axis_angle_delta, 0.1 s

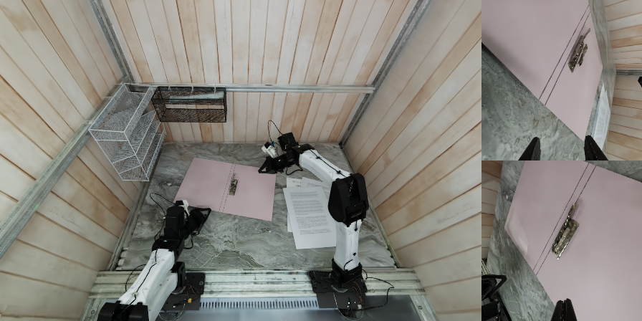R 429 -31 143, 12 71 -69, 33 -68 -65, 0. L 247 211 80, 71 -50 -50, 28 -45 85, 38. Camera -126 72 876, 65 -1 -76, -1 -100 1

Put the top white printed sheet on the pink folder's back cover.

right position: -2.2 -2.4 1.0; rotation: -0.34 -0.17 0.93 9.8
left position: -1.7 -3.2 0.8; rotation: -0.36 0.93 -0.01 5.0; gripper: 3.8
